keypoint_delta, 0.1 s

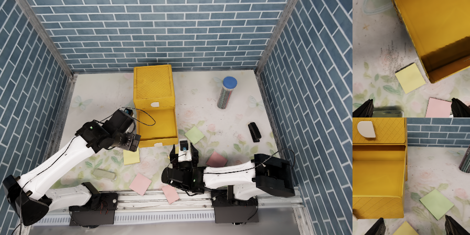R 30 842 340, -8 30 95, 100 -2 9, 69. L -203 787 354, 10 91 40, 95 3 -31, 92. Camera 986, 0 87 50, 100 0 0

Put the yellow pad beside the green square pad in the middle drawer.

R498503500492503496501504500 L503548472494491540475506472
